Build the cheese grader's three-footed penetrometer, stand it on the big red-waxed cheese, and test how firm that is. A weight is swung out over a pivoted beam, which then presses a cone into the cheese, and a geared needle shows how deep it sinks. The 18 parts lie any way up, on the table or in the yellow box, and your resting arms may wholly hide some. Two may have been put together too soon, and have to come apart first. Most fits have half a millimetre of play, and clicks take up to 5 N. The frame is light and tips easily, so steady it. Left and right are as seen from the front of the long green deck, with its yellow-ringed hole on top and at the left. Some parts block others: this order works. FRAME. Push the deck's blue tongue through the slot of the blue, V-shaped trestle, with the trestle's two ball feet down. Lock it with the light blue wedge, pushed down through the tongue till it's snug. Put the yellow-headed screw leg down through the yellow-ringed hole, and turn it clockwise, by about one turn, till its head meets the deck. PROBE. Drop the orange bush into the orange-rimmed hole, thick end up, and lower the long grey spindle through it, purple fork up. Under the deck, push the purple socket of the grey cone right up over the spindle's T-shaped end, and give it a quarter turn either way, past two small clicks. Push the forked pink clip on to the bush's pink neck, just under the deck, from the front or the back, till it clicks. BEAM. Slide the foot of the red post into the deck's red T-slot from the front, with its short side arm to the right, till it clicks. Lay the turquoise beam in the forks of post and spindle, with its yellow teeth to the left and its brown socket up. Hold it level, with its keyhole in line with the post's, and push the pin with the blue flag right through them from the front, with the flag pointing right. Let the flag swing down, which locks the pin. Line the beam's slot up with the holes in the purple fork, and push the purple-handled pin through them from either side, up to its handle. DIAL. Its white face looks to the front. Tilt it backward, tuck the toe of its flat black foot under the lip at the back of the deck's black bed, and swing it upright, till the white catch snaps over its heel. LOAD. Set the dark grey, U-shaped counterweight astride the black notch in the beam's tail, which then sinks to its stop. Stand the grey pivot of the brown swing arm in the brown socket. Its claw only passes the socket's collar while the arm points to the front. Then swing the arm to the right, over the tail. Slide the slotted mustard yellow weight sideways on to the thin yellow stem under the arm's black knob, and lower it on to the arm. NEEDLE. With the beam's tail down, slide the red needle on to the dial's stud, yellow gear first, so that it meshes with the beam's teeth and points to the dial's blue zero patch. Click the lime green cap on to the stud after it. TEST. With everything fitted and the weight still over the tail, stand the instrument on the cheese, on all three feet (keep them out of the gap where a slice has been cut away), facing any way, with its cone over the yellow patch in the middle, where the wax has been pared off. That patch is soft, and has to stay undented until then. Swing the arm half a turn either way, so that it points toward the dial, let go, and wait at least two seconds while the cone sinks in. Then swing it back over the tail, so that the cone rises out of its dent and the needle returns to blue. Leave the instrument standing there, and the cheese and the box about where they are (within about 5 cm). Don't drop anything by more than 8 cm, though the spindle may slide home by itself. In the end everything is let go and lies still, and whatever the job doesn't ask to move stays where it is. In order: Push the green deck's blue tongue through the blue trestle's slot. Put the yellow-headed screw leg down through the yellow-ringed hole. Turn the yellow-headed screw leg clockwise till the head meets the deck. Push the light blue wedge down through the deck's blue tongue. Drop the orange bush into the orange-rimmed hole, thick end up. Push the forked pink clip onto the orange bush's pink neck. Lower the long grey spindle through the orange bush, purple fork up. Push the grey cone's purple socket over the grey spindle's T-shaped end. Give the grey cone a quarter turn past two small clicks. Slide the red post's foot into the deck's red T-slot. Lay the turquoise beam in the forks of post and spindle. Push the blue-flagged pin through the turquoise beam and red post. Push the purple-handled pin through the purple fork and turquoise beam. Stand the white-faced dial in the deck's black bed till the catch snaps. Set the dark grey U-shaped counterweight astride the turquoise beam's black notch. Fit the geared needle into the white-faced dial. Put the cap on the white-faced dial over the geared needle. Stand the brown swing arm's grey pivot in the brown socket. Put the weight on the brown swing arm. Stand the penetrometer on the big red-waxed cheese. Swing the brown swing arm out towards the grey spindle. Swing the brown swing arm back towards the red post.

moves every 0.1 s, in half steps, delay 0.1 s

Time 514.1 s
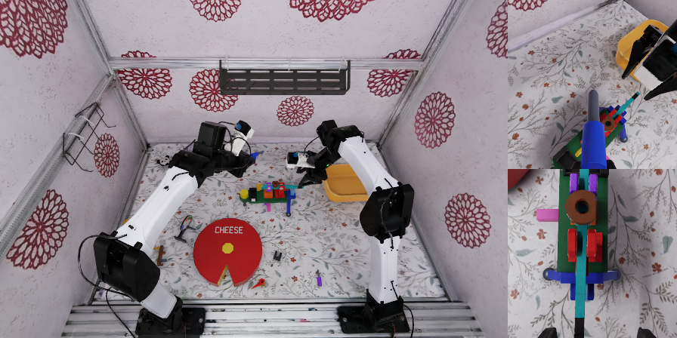C551 R543683387449586502496495600050 L500649379563557553572484432009

R501508488489502502500
R501502494494502501500
hold
hold
